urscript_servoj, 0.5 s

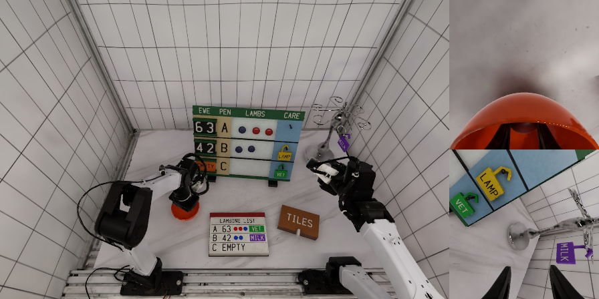R joints 1 49 39 -16 2 -60, 316 -303 242, 90 -1 -44, 37 -50 78, 44. L joints -19 97 56 -48 0 11, 268 213 35, 2 -1 -100, -51 -86 0, 28. Camera -142 57 885, 65 0 -76, 0 -100 -1
servoj([0.0235, 0.8475, 0.6868, -0.2756, 0.0309, -1.0394]) # right
rq_move(137) # right
servoj([-0.3313, 1.6882, 0.9834, -0.8319, -0.0081, 0.1997]) # left
rq_move(180) # left

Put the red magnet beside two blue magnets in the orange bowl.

rq_move(135) # right
servoj([-0.3315, 1.7056, 0.9545, -0.8126, -0.0121, 0.1993]) # left
rq_move(198) # left
